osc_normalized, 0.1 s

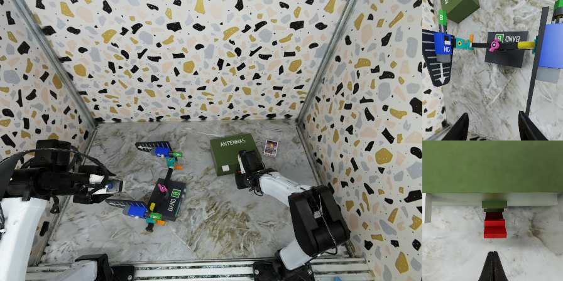R 347 -208 62, 50 8 -86, 18 -98 2, 0. L 209 249 288, 41 -39 -82, -88 7 -47, 53. Camera -119 -55 884, 64 -2 -77, -3 -100 0

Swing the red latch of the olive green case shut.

[0.025, 0.001, -0.019, 0.001, -0.004, 0.000, 1.00, 0.000, 0.000, 0.000, 0.000, 0.000, 0.000, -0.13]
